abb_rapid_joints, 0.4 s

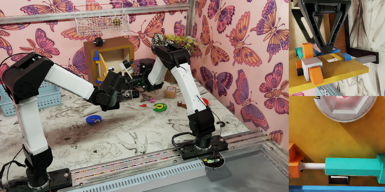R joints 13 133 70 61 -79 -4, 419 -35 127, -3 100 1, 100 3 2, 83. L joints -65 91 48 5 -47 58, 276 -2 153, 89 -18 -42, -43 3 -90, 50. Camera -685 148 715, 82 -26 -51, -30 -95 0
T_ROB_R: MoveAbsJ [13.5,133.5,69.6,61.3,-78.7,-3.5], vmax, fine, tool0;
T_ROB_R: g_MoveTo 83.1;
T_ROB_L: MoveAbsJ [-65.2,90.9,47.8,5.4,-46.8,58.0], vmax, fine, tool0;
T_ROB_L: g_MoveTo 50.1;

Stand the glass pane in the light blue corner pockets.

T_ROB_R: MoveAbsJ [14.8,134.3,70.3,61.4,-77.1,-3.2], vmax, fine, tool0;
T_ROB_R: g_MoveTo 42.9;
T_ROB_L: g_MoveTo 49.7;
